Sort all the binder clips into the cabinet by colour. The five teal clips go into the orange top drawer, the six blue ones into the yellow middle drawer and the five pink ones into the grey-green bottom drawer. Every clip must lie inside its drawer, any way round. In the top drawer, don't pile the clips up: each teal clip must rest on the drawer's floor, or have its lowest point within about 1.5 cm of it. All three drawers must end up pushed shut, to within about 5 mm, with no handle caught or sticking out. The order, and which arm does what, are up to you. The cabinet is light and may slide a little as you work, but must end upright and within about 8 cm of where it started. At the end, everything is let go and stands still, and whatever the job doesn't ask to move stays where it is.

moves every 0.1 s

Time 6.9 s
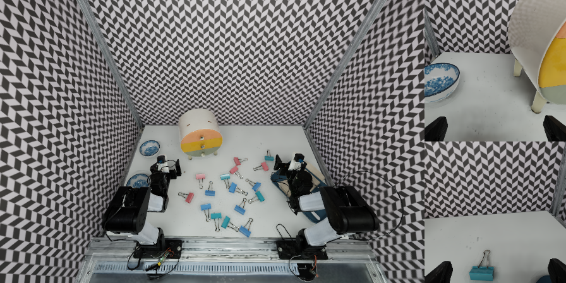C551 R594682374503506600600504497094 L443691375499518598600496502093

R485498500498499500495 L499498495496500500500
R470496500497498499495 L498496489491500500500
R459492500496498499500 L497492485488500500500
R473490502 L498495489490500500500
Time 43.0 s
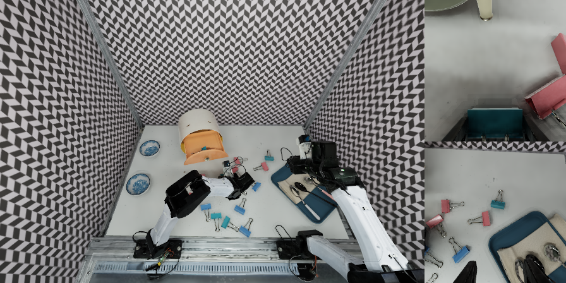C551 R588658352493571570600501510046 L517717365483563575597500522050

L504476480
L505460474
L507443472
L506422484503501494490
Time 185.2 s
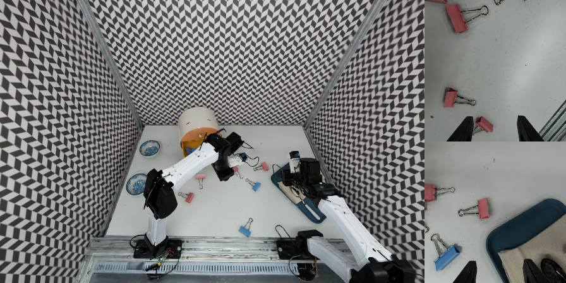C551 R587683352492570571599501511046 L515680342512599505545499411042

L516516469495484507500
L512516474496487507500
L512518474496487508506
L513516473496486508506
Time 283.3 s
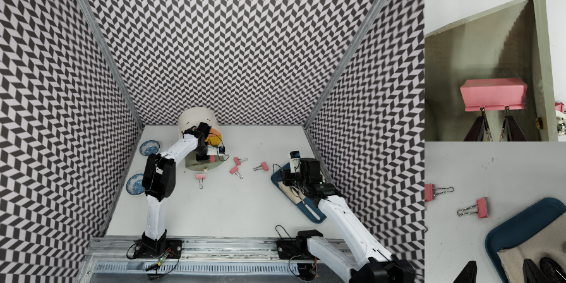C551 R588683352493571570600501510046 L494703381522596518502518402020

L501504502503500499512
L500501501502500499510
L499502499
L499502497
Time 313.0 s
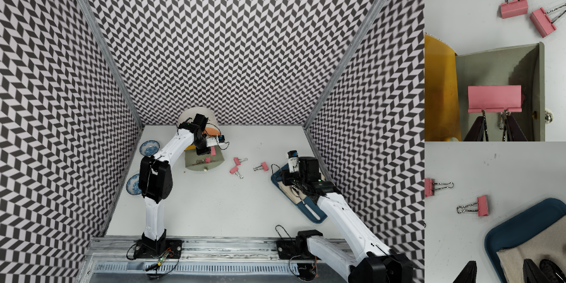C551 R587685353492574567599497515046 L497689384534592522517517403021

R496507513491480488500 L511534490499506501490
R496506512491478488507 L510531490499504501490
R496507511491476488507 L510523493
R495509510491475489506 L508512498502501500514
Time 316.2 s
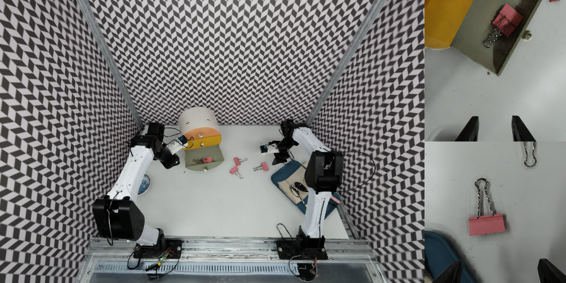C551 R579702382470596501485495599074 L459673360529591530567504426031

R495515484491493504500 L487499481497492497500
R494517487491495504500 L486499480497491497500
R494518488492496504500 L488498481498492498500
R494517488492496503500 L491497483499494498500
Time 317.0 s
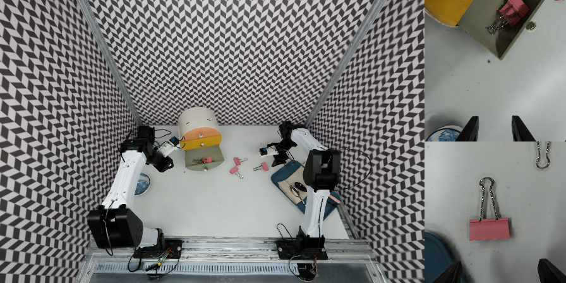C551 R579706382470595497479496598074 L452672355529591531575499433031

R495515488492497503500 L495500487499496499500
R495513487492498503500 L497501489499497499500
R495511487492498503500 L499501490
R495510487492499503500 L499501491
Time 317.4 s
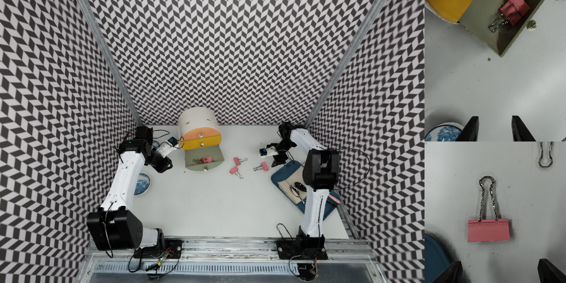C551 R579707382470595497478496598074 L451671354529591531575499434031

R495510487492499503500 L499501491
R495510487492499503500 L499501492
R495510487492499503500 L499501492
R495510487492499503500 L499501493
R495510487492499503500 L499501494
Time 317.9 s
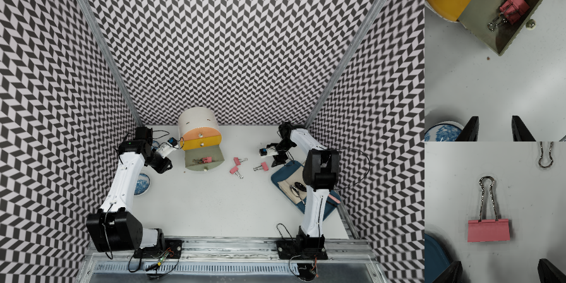C551 R579708382469595497478496598075 L451671353529591531576498435031

R495510487492499503500 L499501495
R496508487493499503500 L499501495
R497504489495499502500 L499501495
R498500493497500501500 L499501495
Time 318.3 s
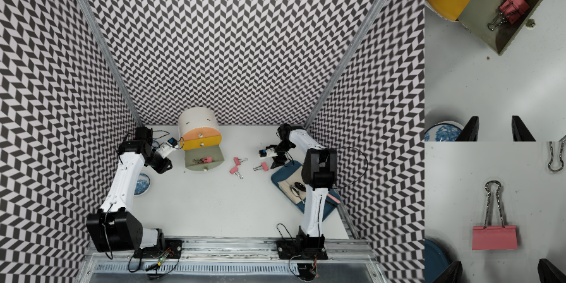C551 R578710380467594492477500597075 L451672353529591531576498435031

R499500494 L499501495
R499500494 L499501495
R499501494 L499500496
R499501494 L500500498
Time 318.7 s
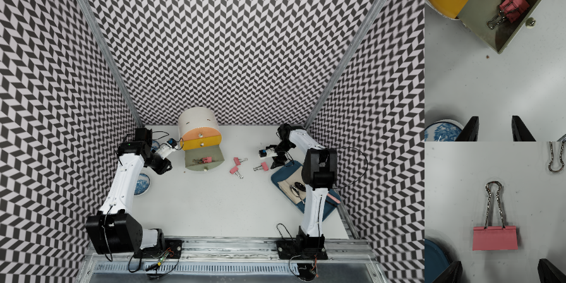C551 R578710380467594492477500597075 L451672352529591531576498436032

R499500494
R499500494
R499500495
R499500495
R499500495
R499500494
R499500495
R499500495
R499500495
R500500496
R492506494
R485512491498502500500
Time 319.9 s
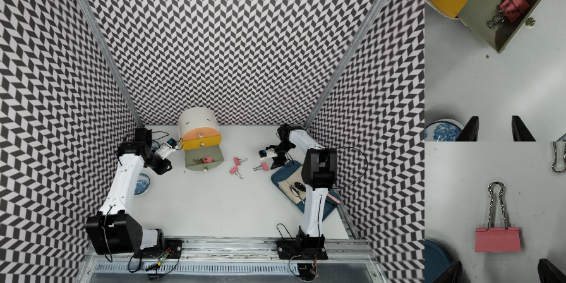C551 R577711379467594490477502597075 L451672352529591531577498436032

R484518492
R486519498
R493512505503502500500
R497508506503503500500
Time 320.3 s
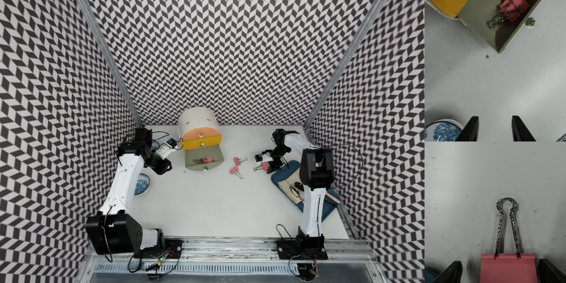C551 R573717376467594489477504597075 L451672352529591531577498436032

R499505505502503500462
R499504502501502500462
R499502501500502500480
R499502500500502500488
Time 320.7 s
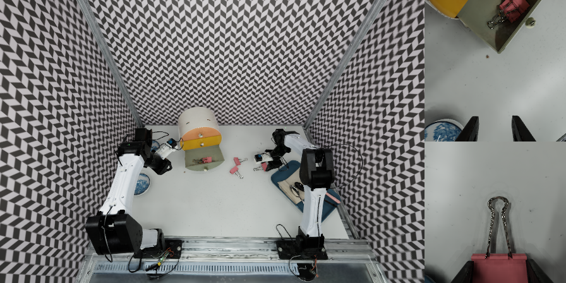C551 R573717377467594490477502597049 L451672352529591531577498436032

R499502500500502500488
R499502500500502500488
R503487501
R507472502
R498457505503502500490
R488446509507502500490
R475449508510502500490
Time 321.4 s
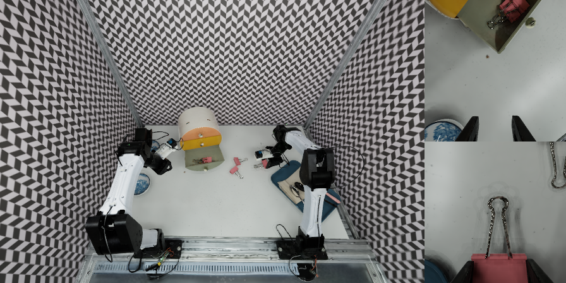C551 R573712379467594491478501598049 L451672352529591531577498436032

R465452507513502499490
R458456508515502499490
R458460511517504499490
R463465513517506499490
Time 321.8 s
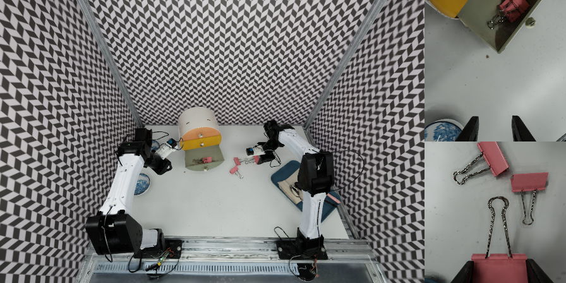C551 R558701379466594501477490597049 L451672352529591531577498436032

R466468514517507499490
R466467517518507499490
R464466517518506499490
R464465517519506499490
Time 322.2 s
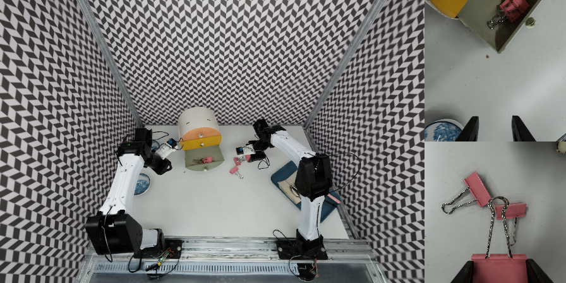C551 R545697380467594510478482596049 L451672352529591531577498436032

R462463518519506499490
R462460520520507499490
R461457522521507500490
R460459523520507500490
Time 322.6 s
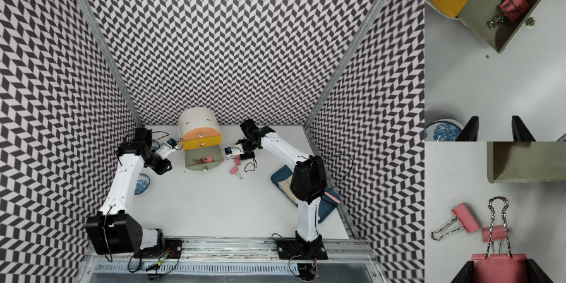C551 R532692381470593521478472593049 L451672352529591531577498436032

R460464522518507500490
R459469521516507500490
R458482519512507498490
R461491516509507497490
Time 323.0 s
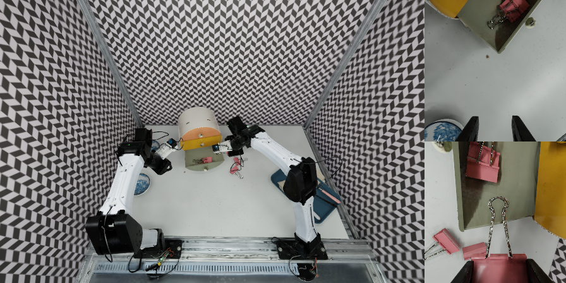C551 R516685384470590532478461589049 L451672352529591531577498436032

R466494513507506496490
R476493510506506496490
R483493510505506497490
R488494510505506498490
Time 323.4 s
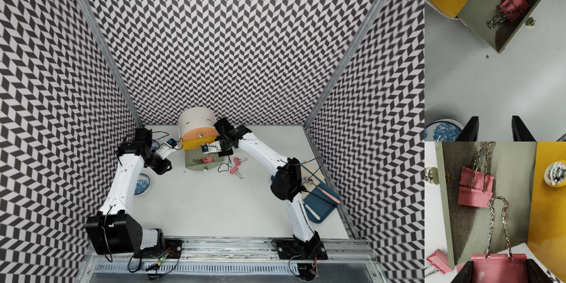C551 R507686385473590534478460589049 L451672352529591531577498436032

R490496510505505498490
R491498509505505499490
R491496509505504499490
R491495509505504500490
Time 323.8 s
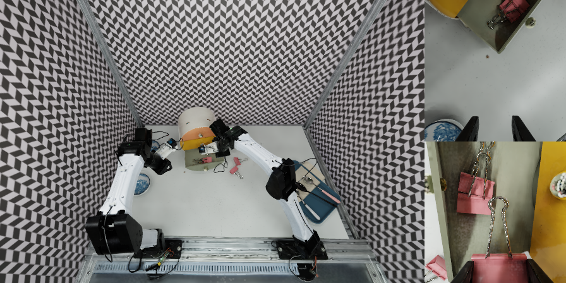C551 R504689385476591534478461590049 L451672352529591531577498436032

R490493511506504500490
R491493510505503500490
R492493509505503500490
R495493508505503500490
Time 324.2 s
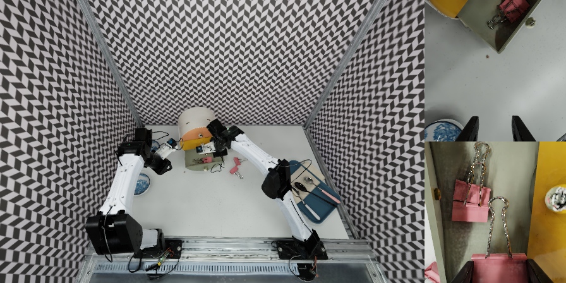C551 R501689386477591534478461589049 L451672352529591531577498436032

R498492507505503500490
R498490508505503501490
R498490509506503501490
R498490509506503501490
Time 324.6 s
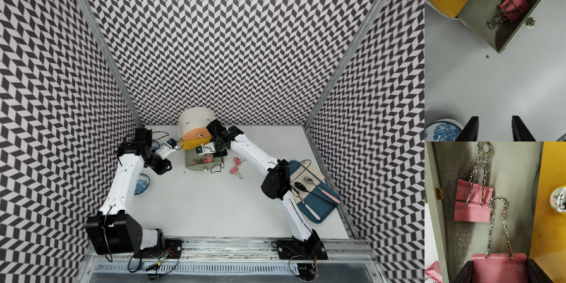C551 R501690386478591534478461590049 L451672352529591531577498436032

R498490509506503502490
R497490509506503502490
R497490509505503502490
R497489509506503502490
R497488509506503502490
R497489509506503502490
R497489509506503502490
R497489509506502502490
R497489509506502502490
R497489509506502502490
R497489509506502502490
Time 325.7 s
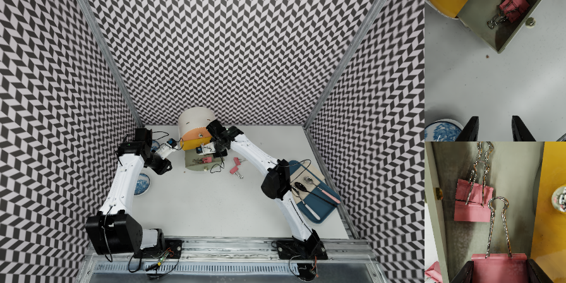C551 R501690386478592534478462590049 L451672352529591531577498436032

R497489509506502502490
R497489508505502501490
R498491506504502501490
R498492504503501501490
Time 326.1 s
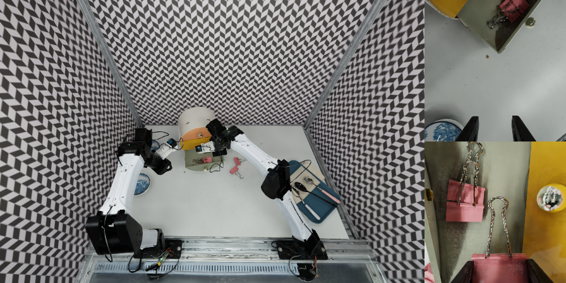C551 R501688387478590537480458589049 L451672352529591531577498436032

R499496502
R499496502
R499497502
R499497502
R499496502
R498506503502503502490
R497515505502505503490
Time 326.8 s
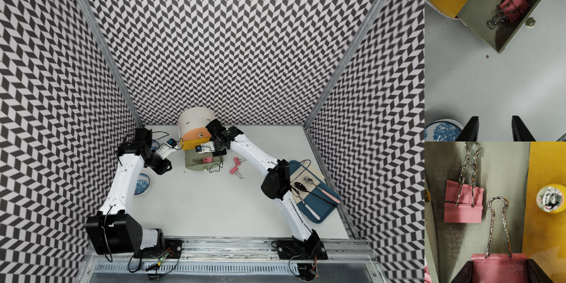C551 R501691387478590537480459589049 L451672352529591531577498436032

R498522507501504502490
R495513511503503504490
R493501514505502505490
R496504512504501503490
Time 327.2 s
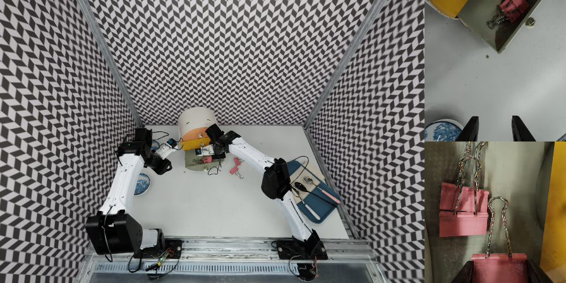C551 R500697388478590538483458589049 L451672352529591531577498436032

R499504508502501502514
R501504506501501501513
R502503505501501500510
R503503504
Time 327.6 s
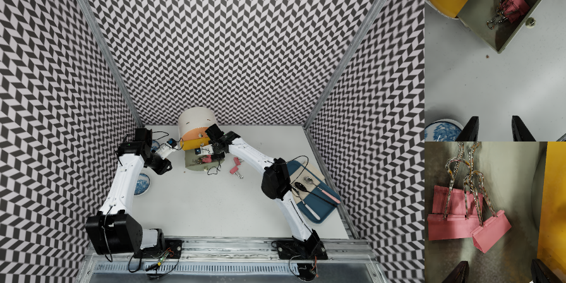C551 R499697390477589540483456588061 L451672352529591531577498436032

R503503503
R504503503
R505487498
R506471492
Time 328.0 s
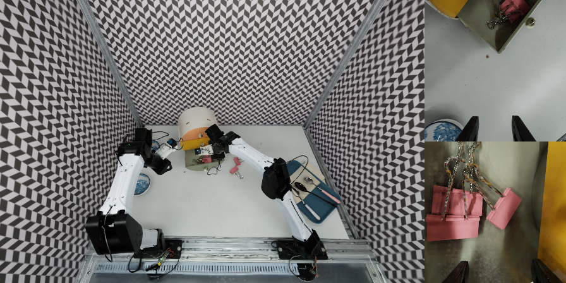C551 R499697390477589540483456588061 L451672352529591531577498436032

R512461486499504502500
R515451481499507505500
R523462478497513509500
R529475477496518512500
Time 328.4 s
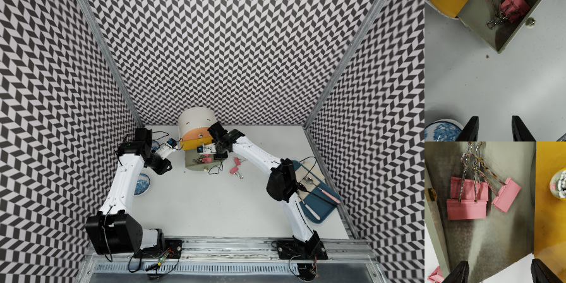C551 R505690384478590538491459591061 L451672352529591531577498436032

R532491479494522514495
R529498485495523516495
R528499490495524518494
R527497492496525519500
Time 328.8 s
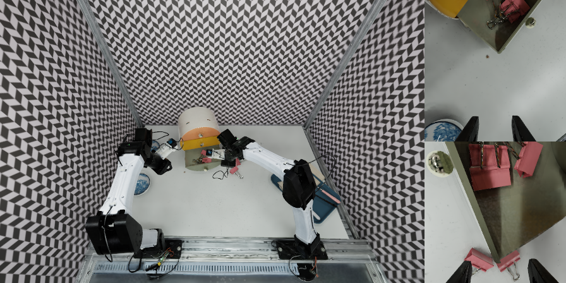C551 R516695375479592534514468594055 L451672352529591531577498436032

R525493491496525520500
R524492491497525521500
R524493490496525520495
R524495490496525520495
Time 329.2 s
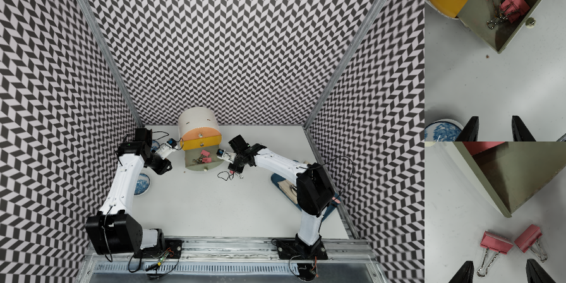C551 R527699370476591534540477589051 L451672352529591531577498436032

R524497490495524519495
R524498488494524519500
R523499490494523518500
R520500491495521517500
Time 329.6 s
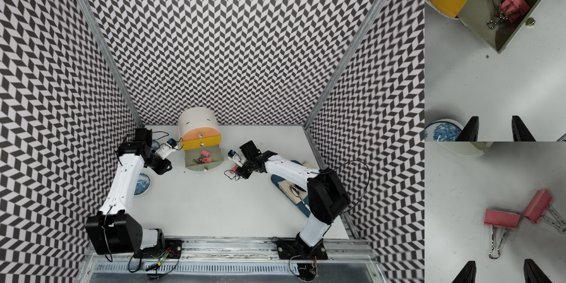C551 R536703364473590533563491577048 L451672352529591531577498436032

R514498495497517515500
R505500500499512512500
R498501505501507509500
R495502508502504507500
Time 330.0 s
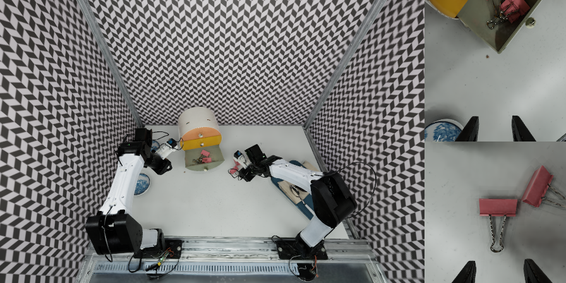C551 R539705362470589533572498570048 L451672352529591531577498436032

R496503507502503505500
R497506506501502504500
R498509505500502503500
R499512504499502503500
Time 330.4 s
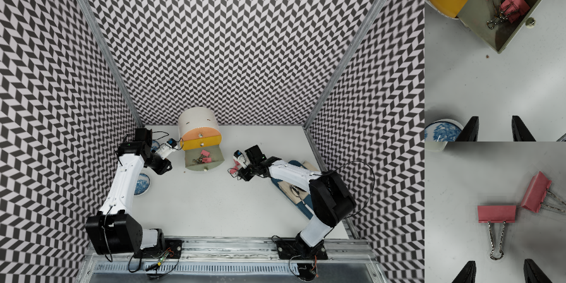C551 R538707364468588536573499568048 L451672352529591531577498436032

R499512503499502502500
R500509503
R500505503
R500503502
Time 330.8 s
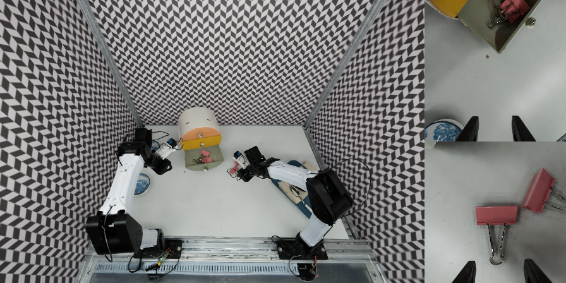C551 R538709364468588536574499567048 L451672352529591531577498436032

R501503502
R501503501
R501503501
R501503501
R501503501
R501503501
R501503501
R501503501
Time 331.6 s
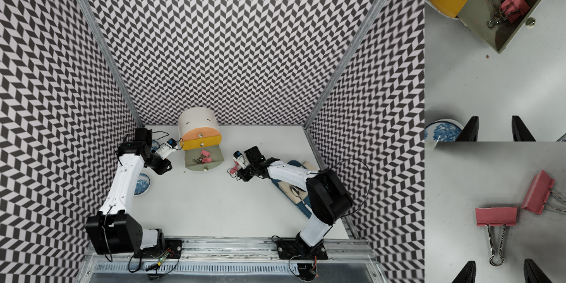C551 R538709365468587536574499567048 L451672352529591531577498436032

R501503500
R501502500
hold
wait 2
R495509504
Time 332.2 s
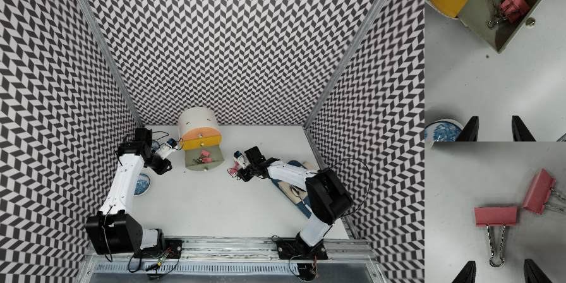C551 R538709365467587536574500567048 L451672352529591531577498436032

R489517509499501501500
R487523510
R487522511
R488508512503500502500
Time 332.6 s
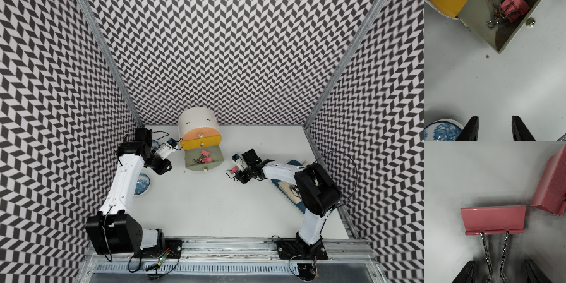C551 R537719366469589533576502565048 L451672352529591531577498436032

R488500512505500502500
R500500500500500500500
R500500500
R502500497
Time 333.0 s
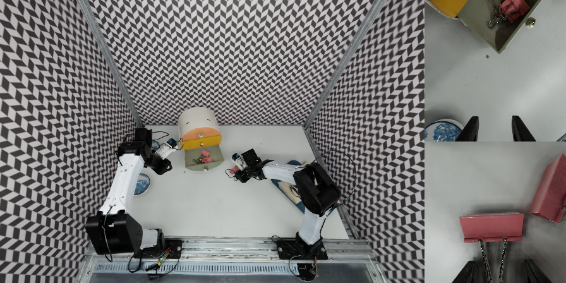C551 R537719367468588534576502565048 L451672352529591531577498436032

R501500496
R501500496499499499460
R501500496499499499460
R500500495499499499481
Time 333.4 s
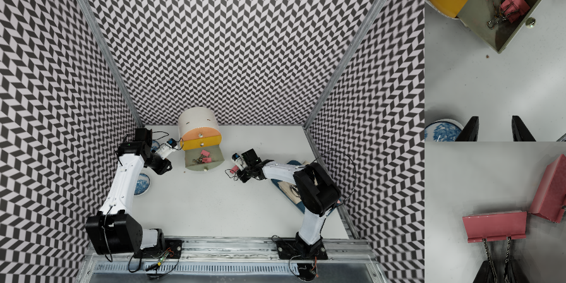C551 R537719367468588534576502565019 L451672352529591531577498436032

R501500496499499499489
R501500496499499499489
R501500496499499499489
R504485492
R508470488
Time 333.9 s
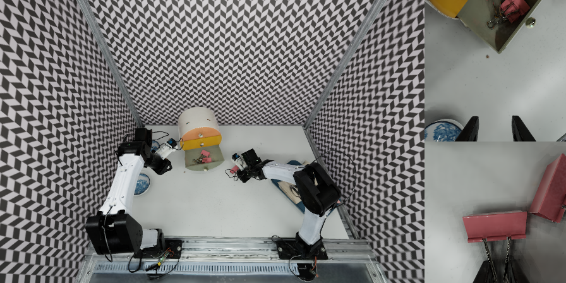C551 R537718366469589533576502565019 L451672352529591531577498436032

R508455486500497499490
R506441488503495500490
R496440495507489501490
R487444501511483501490
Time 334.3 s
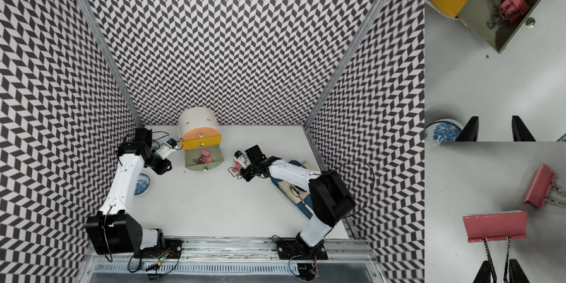C551 R538705363467588534573501568019 L451672352529591531577498436032

R480451504513478500490
R477455504514476499490
R471456506515475499490
R464455508517473499490
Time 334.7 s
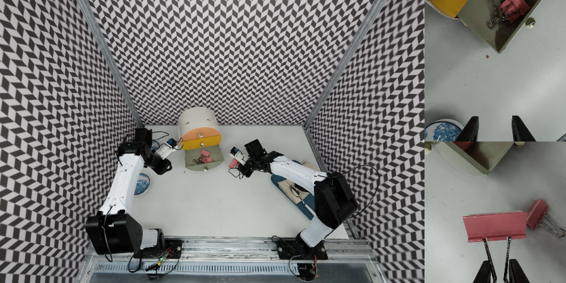C551 R533696365461585535559493581019 L451672352529591531577498436032

R458460512516473499490
R456467514515474497490
R466481511510480497490
R467489509508481495490
